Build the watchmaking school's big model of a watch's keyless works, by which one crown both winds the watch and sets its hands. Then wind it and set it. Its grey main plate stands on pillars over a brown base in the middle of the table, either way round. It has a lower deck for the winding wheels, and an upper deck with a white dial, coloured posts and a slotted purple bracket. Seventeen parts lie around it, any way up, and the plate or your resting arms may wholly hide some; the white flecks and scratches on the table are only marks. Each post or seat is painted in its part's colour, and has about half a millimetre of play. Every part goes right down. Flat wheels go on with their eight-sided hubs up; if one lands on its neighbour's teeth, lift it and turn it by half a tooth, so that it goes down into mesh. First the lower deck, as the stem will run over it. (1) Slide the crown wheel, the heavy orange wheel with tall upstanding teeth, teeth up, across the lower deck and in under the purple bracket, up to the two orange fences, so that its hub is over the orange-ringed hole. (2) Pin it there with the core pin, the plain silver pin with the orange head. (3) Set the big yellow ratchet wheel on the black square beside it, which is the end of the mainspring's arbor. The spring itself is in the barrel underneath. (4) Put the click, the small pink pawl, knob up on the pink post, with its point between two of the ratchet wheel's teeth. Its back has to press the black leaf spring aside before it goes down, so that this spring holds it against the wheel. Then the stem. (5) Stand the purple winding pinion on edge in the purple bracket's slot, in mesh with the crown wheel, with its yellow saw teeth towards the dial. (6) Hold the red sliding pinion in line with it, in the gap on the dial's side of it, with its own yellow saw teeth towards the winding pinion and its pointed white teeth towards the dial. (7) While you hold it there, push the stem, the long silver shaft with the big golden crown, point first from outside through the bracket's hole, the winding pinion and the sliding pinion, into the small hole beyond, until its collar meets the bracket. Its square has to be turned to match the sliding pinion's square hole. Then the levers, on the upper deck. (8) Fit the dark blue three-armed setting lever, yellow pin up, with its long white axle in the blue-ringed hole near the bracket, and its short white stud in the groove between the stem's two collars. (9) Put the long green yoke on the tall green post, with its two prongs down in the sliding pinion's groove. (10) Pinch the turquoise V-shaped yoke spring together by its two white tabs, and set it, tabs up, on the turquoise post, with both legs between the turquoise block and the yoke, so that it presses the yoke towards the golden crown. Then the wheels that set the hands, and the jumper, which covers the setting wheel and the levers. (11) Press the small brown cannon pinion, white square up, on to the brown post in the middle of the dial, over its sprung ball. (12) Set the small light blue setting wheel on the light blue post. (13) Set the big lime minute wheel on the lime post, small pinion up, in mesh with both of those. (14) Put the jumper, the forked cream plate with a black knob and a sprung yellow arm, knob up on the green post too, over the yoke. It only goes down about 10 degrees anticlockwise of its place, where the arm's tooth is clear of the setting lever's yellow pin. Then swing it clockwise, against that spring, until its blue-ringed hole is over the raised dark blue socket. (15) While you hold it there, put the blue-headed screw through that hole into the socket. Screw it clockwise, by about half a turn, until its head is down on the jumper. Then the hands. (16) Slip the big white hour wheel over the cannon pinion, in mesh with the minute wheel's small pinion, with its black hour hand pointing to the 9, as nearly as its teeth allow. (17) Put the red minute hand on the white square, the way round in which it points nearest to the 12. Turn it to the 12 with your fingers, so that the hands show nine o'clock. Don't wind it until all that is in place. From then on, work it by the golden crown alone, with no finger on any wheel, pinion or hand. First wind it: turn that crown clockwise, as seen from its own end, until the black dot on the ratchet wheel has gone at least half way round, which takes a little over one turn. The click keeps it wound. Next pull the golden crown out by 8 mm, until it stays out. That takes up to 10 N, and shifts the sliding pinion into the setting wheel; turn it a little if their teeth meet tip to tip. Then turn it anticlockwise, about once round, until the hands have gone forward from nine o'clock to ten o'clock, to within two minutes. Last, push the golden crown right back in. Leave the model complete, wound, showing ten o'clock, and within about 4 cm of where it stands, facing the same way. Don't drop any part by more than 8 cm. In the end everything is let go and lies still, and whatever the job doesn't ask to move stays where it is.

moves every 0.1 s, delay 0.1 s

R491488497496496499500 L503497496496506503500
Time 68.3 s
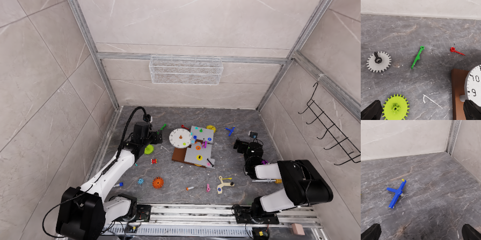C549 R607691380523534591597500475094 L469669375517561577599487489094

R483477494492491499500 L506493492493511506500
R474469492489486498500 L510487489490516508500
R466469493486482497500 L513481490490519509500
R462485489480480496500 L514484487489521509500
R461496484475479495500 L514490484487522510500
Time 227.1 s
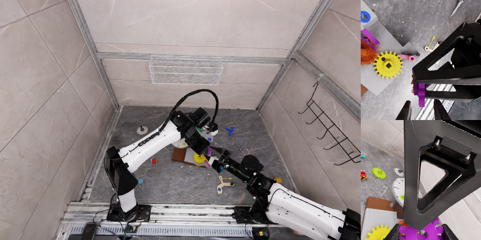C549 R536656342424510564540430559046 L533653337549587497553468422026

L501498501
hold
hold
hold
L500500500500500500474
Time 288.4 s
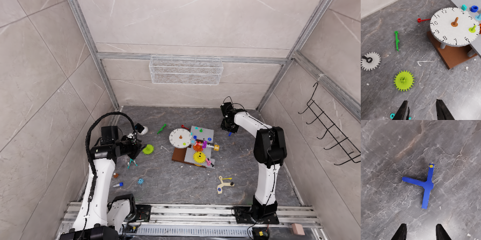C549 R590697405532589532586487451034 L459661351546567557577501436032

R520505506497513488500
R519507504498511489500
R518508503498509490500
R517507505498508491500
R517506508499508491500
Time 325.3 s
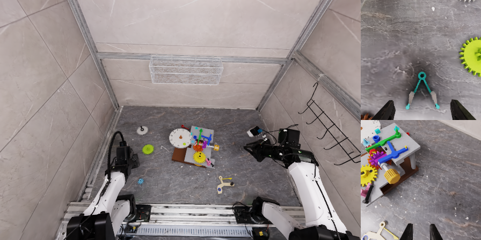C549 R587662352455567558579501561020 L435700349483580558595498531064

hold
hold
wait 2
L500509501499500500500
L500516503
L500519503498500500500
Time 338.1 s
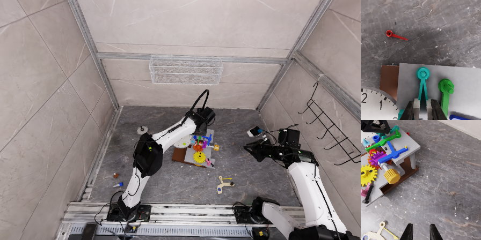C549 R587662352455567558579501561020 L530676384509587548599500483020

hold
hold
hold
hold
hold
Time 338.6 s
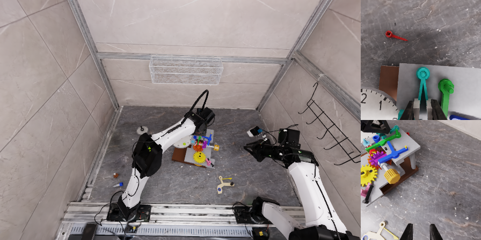C549 R587662352455567558579501561020 L530676384509587549599499483020

hold
hold
L500501499499501501526
L500501499499501501526
L500501499499501501517
hold
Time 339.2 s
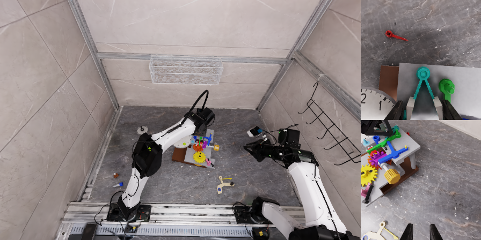C549 R587662352455567558579501561020 L530677384509587549599499483044

hold
hold
L500496500
L500491500
L501476501
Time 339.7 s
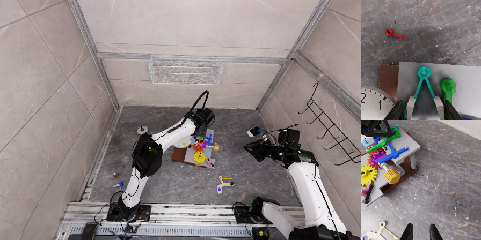C549 R587662352455567558579501561020 L529677384508588548599500483044

L501463501
L487468495501499499478
L471481485500497500478
L457494477498496502488
L466486486501497499500
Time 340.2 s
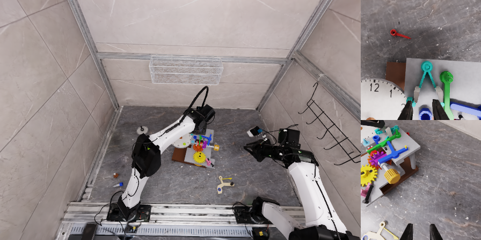C549 R587662352455567558579501561020 L522674379504590544599503484023

L469478491505496496500
L469478491506496495500
L463484485504496497500
L473483492505497496500
L474485493505497496500
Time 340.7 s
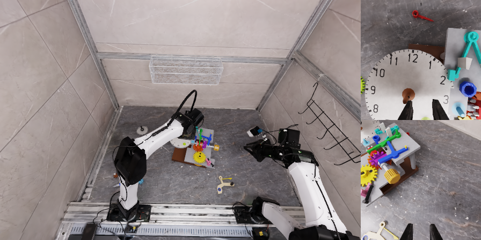C549 R587662352455567558579501561020 L510672373502590543599504488023

L471490491505497496500
L463495486504496498500
L473491492505497497500
L475491493506497497500
L473495492506498497500
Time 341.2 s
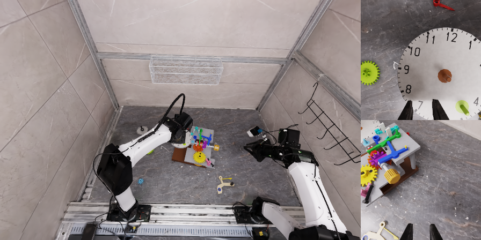C549 R587662352455567558579501561020 L498673368500590544600503493023

L464501487504497498500
L474495493505497498500
L476495494505498497500
L474498492505498497500
L464503486504497498500
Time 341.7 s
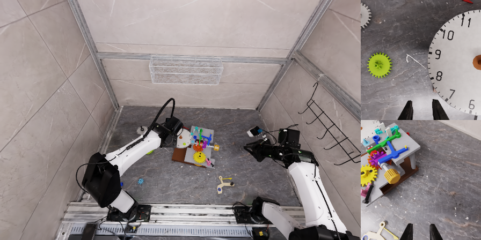C549 R587662352455567558579501561020 L486677362498590543600504497023

L475498491504498498500
L477498493505498498500
L474501492505498498500
L464506486503497499500
L475500491504498499500
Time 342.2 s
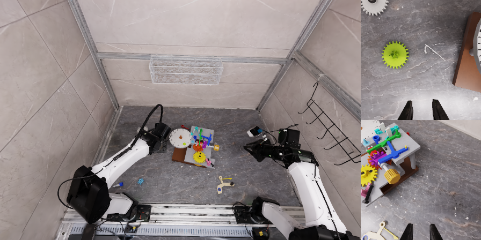C549 R587662352455567558579501561020 L471681355495590543600504503023

L477499492504499499500
L475503491504499499500
L465507486503498499500
L475502491504499499500
L477501492504500499500
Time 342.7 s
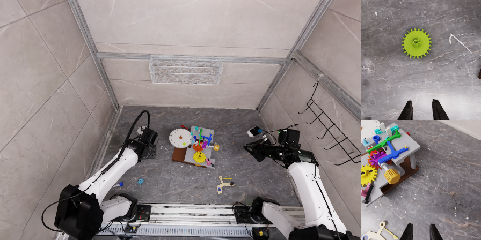C549 R587662352455567558579501561020 L459684350493590542600505508023

L475504491504500500500
L466508486503498500500
L477504491503500500500
L478503493503501500500
L475505491503501500500
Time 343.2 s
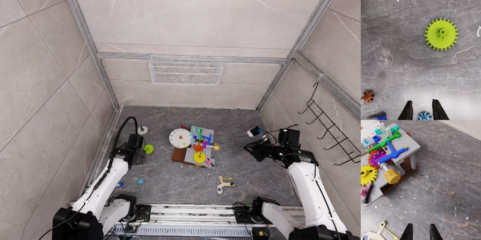C549 R587662352455567558579501561020 L449687345491590542599505511023

L465509486503499501500
L477504491504501501500
L479504493504503501500
L476505493504503501500
L466508488503501501500
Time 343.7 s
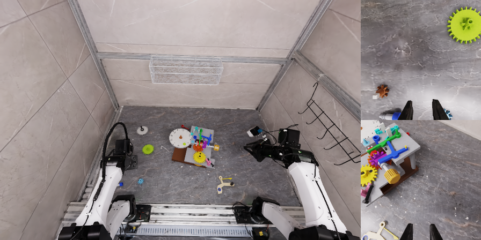C549 R587662352455567558579501561020 L434692338487591540598505519023

L478504494504503501500
L480503496504505502500
L480503497505505502500
L474505494504502502500
L477504496504503502500
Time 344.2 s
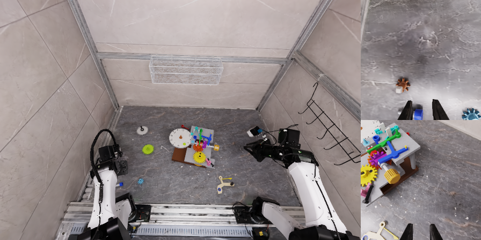C549 R587662352455567558579501561020 L424695332486591538597506523023

L485501501505505502500
L489502503505505502500
L491504504505505502500
L491504504504503502500
L491504504504503502500
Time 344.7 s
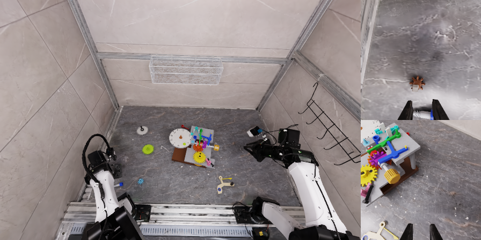C549 R587662352455567558579501561020 L419698330486591538598506521023

L492502504505502503500
L492502504505502503500
L492502504505502502500
L492501504505501502500
L494500505504501502500
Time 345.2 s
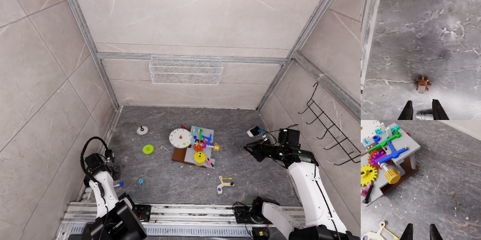C549 R587662352455567558579501561020 L417701329486591539597506521023

L496498506504502502500
L497497506504502502500
L497497506504501502500
L497496506504501502500
L497497506504501502500
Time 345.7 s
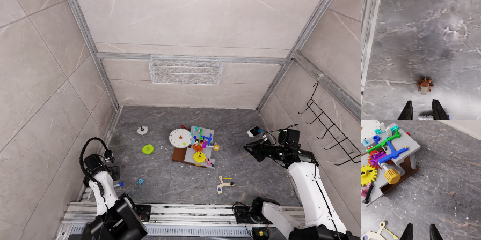C549 R587662352455567558579501561020 L416701329486591539598507521023

L498497505504501501500
L499498503
L499498502
hold
hold
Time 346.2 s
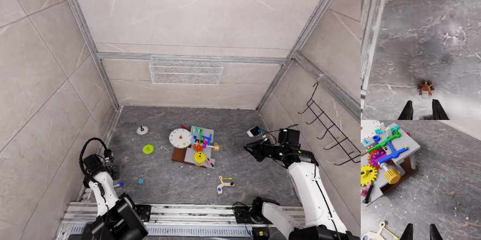C549 R587662352455567558579501561020 L416700331485589542598507520023

hold
hold
L500509500499501500500
L501516502499502501500
L501519502498503500500
L500517503497503499500
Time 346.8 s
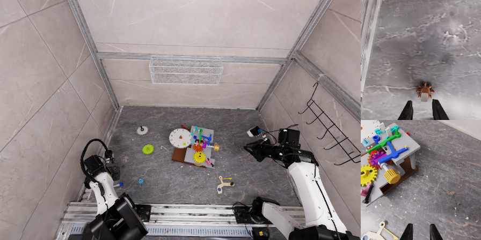C549 R587662352455567558579501561020 L416704330487590541598506519023

L498512504496503498500
L498509503496502498500
L499508502496502498500
L499506503497502498500
L498506503496502498500
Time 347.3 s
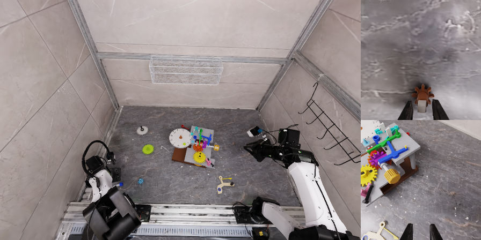C549 R587662352455567558579501561020 L416709330491593537599503517023

L498504503497502498500
L498502504497502498500
L497499505498502499500
L496497506
L497497505
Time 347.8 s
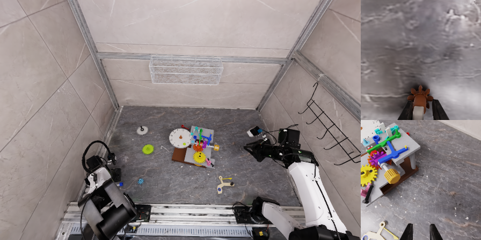C549 R587662352455567558579501561020 L417712330495594533599500515023

L498497504
L498497504
L498497504
L499497503
L500497502
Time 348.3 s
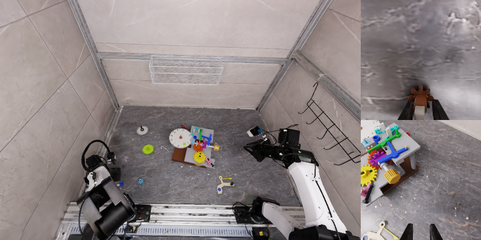C549 R587662352455567558579501561020 L416712331495594533599500515023

hold
hold
L501500498
L501501498
hold
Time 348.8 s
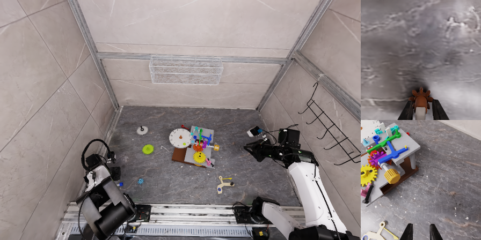C549 R587662352455567558579501561020 L416711331495594533599501514023

hold
hold
L500500499499500500477
L500500499500500500477
L499500500500500500489
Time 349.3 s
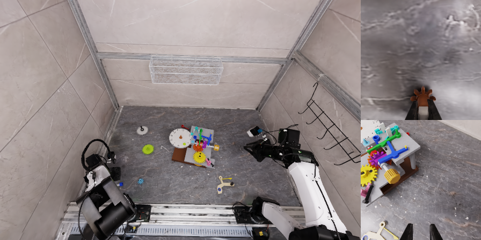C549 R587662352455567558579501561020 L416711331495594532599500514012

L499500500500500500489
L499500500500500500489
L506480503
L512460506500502500490
L524447512500503501490
L534447513499503499490
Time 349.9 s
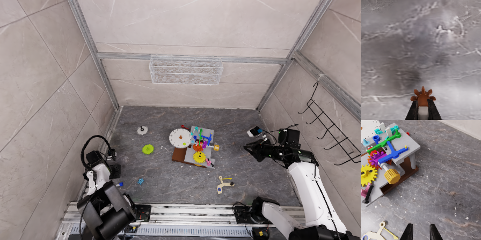C549 R587662352455567558579501561020 L418700335494593536600503509012

L546459509496502497490
L548466507494499496490
L543474507495497497490
L536479508496495498490
L530485508496494499490
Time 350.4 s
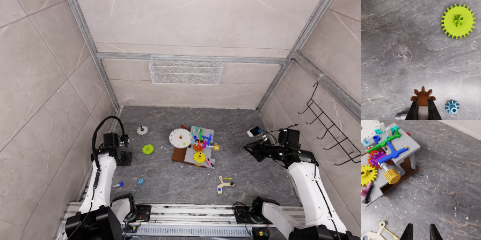C549 R587662352455567558579501561020 L438684343500593536600501496012

L529487510496495499490
L529485513498495500490
L529484515499496500490
L529484516500496500490
L529485517499496500490
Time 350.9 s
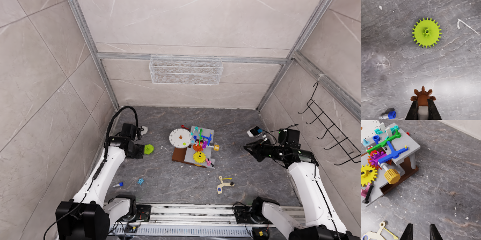C549 R587662352455567558579501561020 L453677349504594533600499491012

L529485517499496501490
L530484517500497501490
L530484517500498501490
L529484516
L529484517500498501490
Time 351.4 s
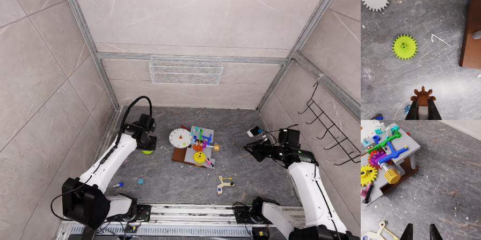C549 R587662352455567558579501561020 L469670356506594533599498487012

L529485517500498502490
L529485516500499502490
L529485517499499502490
L529486516499499502490
L529486516499500502490
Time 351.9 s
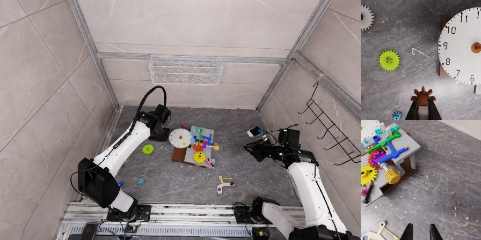C549 R587662352455567558579501561020 L485662365508594533598498482012

L530489515
L530492516499500502490
L530494516499500503490
L527505515499500503490
L522512512499500503490
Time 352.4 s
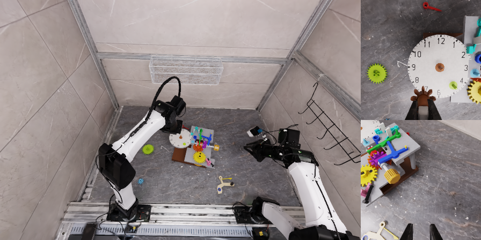C549 R587662352455567558579501561020 L500659372510594532597498477012

L516518509499500503490
L514515510
L513510511
L510508511503498500490
L506508509503498500490
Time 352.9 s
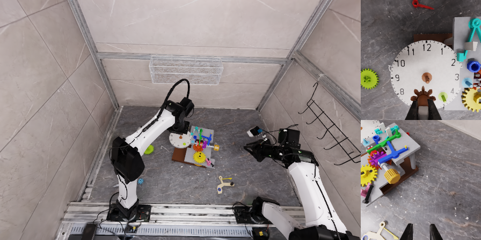C549 R587662352455567558579501561020 L505664373508595530597499475012

L503509508503498500490
L502513507502498501490
L501516505
L501517504
L501516504
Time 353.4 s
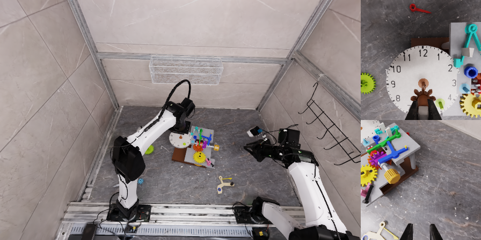C549 R587662352455567558579501561020 L506666374509595531597499475012

L501513504
L500511503
L499510503
L499510502
L499509502
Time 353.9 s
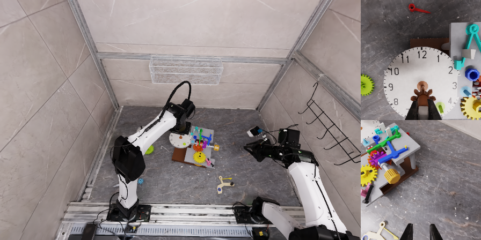C549 R587662352455567558579501561020 L507667375510595531597499475012

L499509502
L499508502
L499505502
L499502501
L500500501
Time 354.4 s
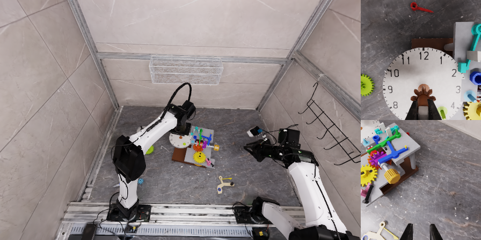C549 R587662352455567558579501561020 L507669375507595532597500476012

L500500500
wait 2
L500501497
L501502494500500501490
L501503492500500502490
L501499494
L500496497
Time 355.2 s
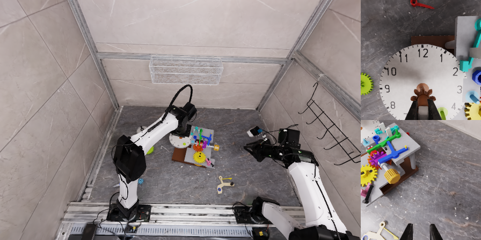C549 R587662352455567558579501561020 L507671374505595531597503476012

L499495499
L499495499
L499495499
L499495499
L499495499
L499495499
L499496499
L499496499
L499496499
L499496499
L499497499
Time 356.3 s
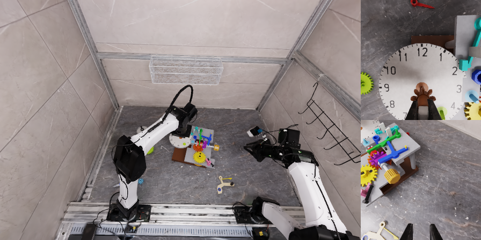C549 R587662352455567558579501561020 L507671374505595532597502477012

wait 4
L498500501
L496500502500499500490
L496500502
L497500501
L498501501
L498502501
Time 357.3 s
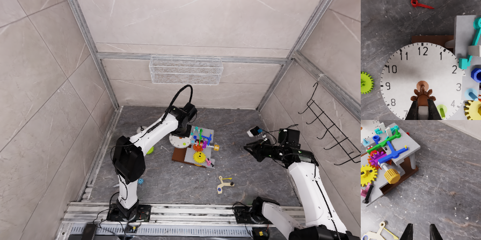C549 R587662352455567558579501561020 L507671373505595532597502477012

L498502502500499501490
L499502503
L499503504
L499504504499499500490
L500504504
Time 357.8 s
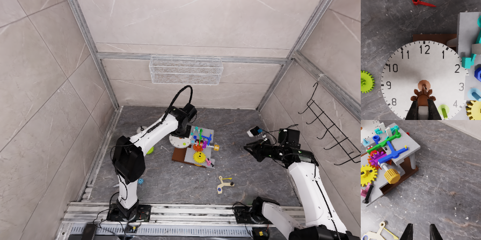C549 R587662352455567558579501561020 L506671373504595531597503477012

L500504503
L500504503
L501504503
L501504503
L500503503
L501503503
L501503503
L501503503
L500503502
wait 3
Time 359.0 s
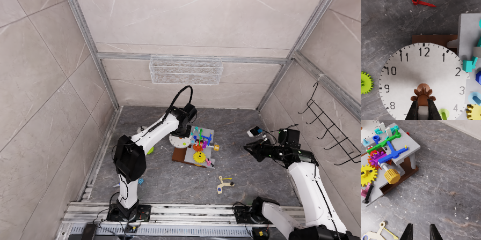C549 R587662352455567558579501561020 L507672374504595531597503477012

hold
L501503499503500499490
L502507498504501498490
L502507498504501498490
L502503498505501498490
L502502498504501498490
L502502498504501498490
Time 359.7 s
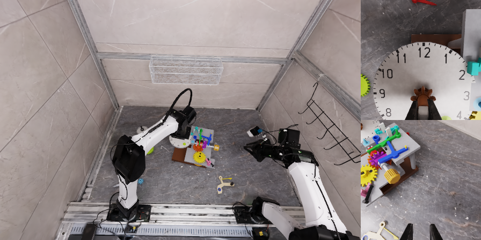C549 R587662352455567558579501561020 L506676374505595532597502477012

L502503498503501499490
L502504498
L502505498
L502505498
L502505498
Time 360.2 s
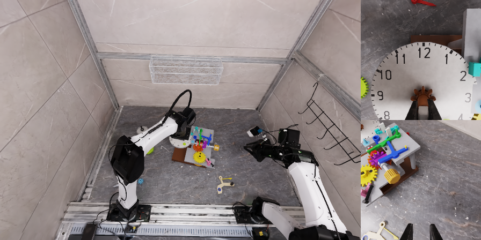C549 R587662352455567558579501561020 L506677374506594533597501477012

L502505498
L502505498
L501505498
L500505499
L500504499
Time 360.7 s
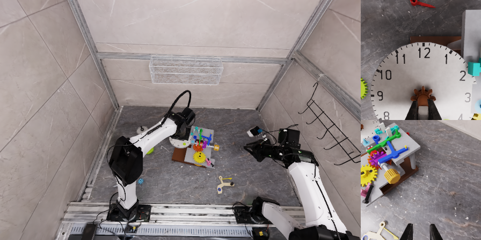C549 R587662352455567558579501561020 L506677374507594535597501477012

L500504499
L500504499
L500504499
L500504499
L500504499
L500504499
L500504499
L500504499499500501514
L500504499499500501505
L500504499
L500501499500500501495
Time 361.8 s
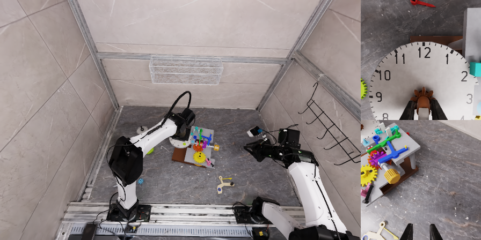C549 R587662352455567558579501561020 L506678374507594535597501477020

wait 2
L500504499499500500506
L500507499
L500507499
L500507499
L500506499
L500507499
L500507499
L500507499
L500506499
L500507499
L500507499
L500507499
L500506499
L500507499
L500507499
L500507499
L500503499
L500500499
L500500499499500500514
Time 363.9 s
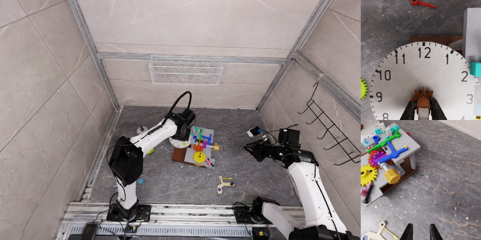C549 R587662352455567558579501561020 L506678374506593535597502477022

L500500499499500500506
hold
L500497499
L500496499
L500497499
L500497499500500499507
L500493499
L500489499
L500475499
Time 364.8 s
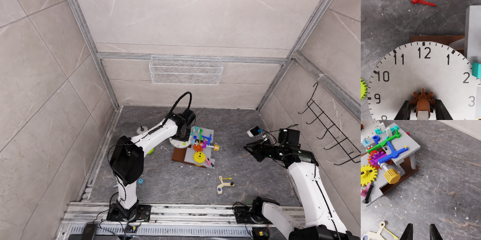C549 R587662352455567558579501561020 L506679374506594534597502477029

L500462499
L493468486500504499505
L487482472500507499500
L485494470498507500500
L483494468500510499500
